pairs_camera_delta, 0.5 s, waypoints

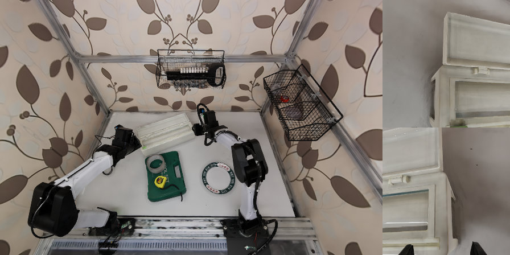R 32 3 985, -44 -7 90, 90 -12 43, 42. L -304 85 881, -2 -6 100, 86 -51 -1, 42. Camera 881, -1 -62 -78

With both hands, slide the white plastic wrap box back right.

R: position x=-8 y=-22 z=-18 rotation rx=+4.0 ry=-1.9 rz=+0.0 grip=+1 | L: rotation rx=+0.0 ry=+0.0 rz=+0.1 grip=-1
